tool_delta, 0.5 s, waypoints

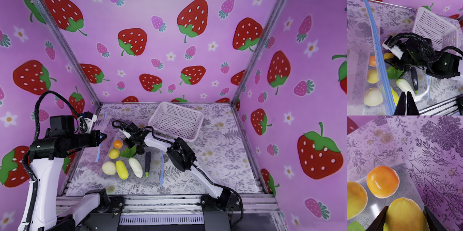R -307 846 468, -64 72 27, 53 16 83, 49. L -328 581 345, 35 72 60, 93 -34 -13, 3. Camera 900, 0 78 63, 100 0 0

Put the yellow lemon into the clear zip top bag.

R482495520504499498458 L500500500500500500497
